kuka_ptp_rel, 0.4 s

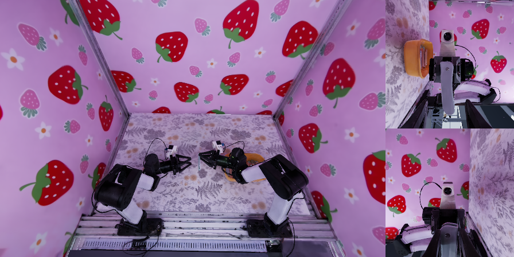R joints 30 106 34 66 -45 88, 303 13 165, 27 96 -1, -2 -1 -100, 21. L joints -15 94 19 73 59 -89, 270 79 167, 26 -96 -1, 3 -1 100, 45. Camera -104 52 895, 63 1 -78, 1 -100 0

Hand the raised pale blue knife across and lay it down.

R: PTP_REL {A1 0.04, A2 0.00, A3 0.00, A4 0.00, A5 -0.12, A6 0.00}
R: GRIP(0.0)
L: PTP_REL {A1 -0.04, A2 -0.07, A3 -0.05, A4 -0.03, A5 -0.02, A6 0.01}
L: GRIP(44.8)
